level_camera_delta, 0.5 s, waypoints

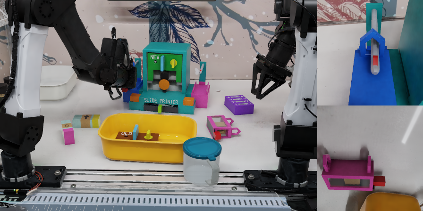R 268 334 929, -42 91 -4, 10 1 -99, 36. L -104 363 1144, 17 33 93, 98 0 -19, 34. Camera 467, 0 37 93, 100 0 0

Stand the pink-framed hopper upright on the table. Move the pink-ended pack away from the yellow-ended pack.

R500500500500500500500 L505498517500501499486
